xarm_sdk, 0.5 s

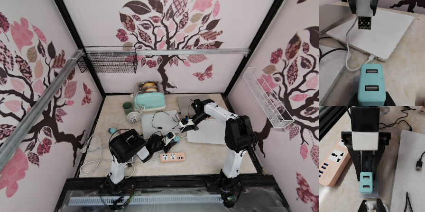R 287 -89 135, -30 69 -66, 90 43 4, 13. L 256 -39 49, 42 -85 -33, -90 -44 0, 26. Camera -123 63 877, 64 -1 -77, -2 -100 -1
right.set_servo_cartesian([287.1, -89.2, 135.5, 176.3, -48.5, 118.2])
right.set_gripper_position(117)
left.set_servo_cartesian([255.7, -39.0, 49.1, 179.9, -70.9, -63.8])
left.set_gripper_position(234)

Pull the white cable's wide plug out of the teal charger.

right.set_servo_cartesian([285.7, -100.7, 135.1, 180.2, -47.9, 116.2])
right.set_gripper_position(65)
left.set_gripper_position(189)
